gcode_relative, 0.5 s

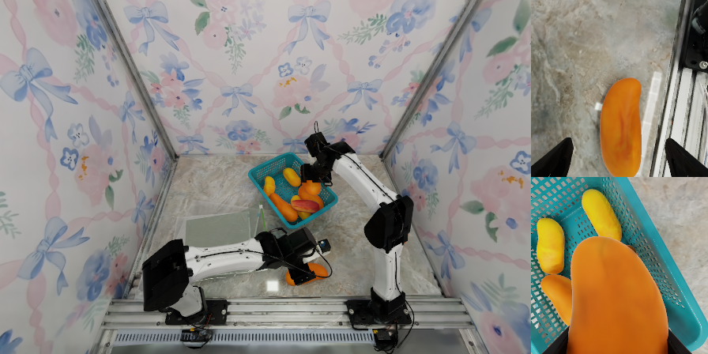R 441 -111 184, 34 9 -94, 4 -100 -8, 65. L 126 -65 123, 11 -55 -83, -97 -24 4, 84. Camera -113 73 882, 63 0 -78, 0 -100 0

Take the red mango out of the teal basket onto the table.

T1 G91 G1 X-44.9 Y-60.6 Z1.0 A-0.2 B0.3 C-0.3 S60.6
T2 G91 G1 X51.5 Y-1.6 Z40.0 A2.7 B-3.2 C-4.7 S79.7
